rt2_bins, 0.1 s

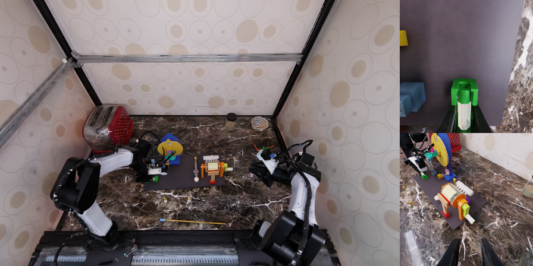R 241 -290 207, 56 70 -46, 78 -62 0, 25. L 274 190 34, 1 -17 -99, -100 -8 1, 21. Camera -127 -56 885, 64 -1 -77, -1 -100 0

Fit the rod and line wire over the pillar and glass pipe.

0 128 128 128 128 128 128 188 127 129 135 128 129 128 199
